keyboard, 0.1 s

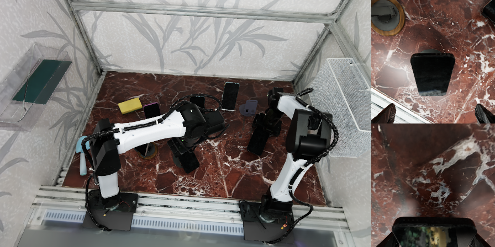R 375 854 514, -2 100 2, 89 3 -46, 72. L 10 723 376, -10 96 25, 83 -6 55, 91. Camera 898, 1 84 55, 100 -1 0

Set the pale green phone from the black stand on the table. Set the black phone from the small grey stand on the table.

R> f1 w1 x41
